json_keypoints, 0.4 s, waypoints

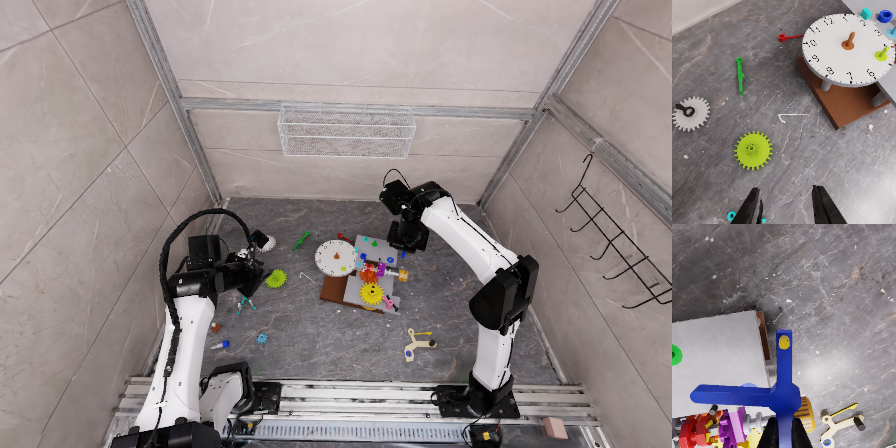R 350 -131 202, 16 -13 -98, -35 -94 7, 9. L 257 260 223, 59 -45 -67, -62 -78 -1, 32. Camera -119 83 849, 65 -1 -76, 1 -100 3
{"right": {"points": [330.8, -115.6, 318.9, 355.6, -117.5, 200.6, 345.4, -144.7, 202.5]}, "left": {"points": [186.9, 314.8, 303.6, 241.3, 240.2, 222.7, 273.3, 280.5, 223.4]}}

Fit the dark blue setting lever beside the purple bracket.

{"right": {"points": [316.4, -92.1, 311.0, 339.8, -90.5, 192.9, 333.3, -109.4, 193.1]}, "left": {"points": [187.1, 314.9, 303.6, 241.4, 240.3, 222.8, 273.2, 280.3, 223.4]}}
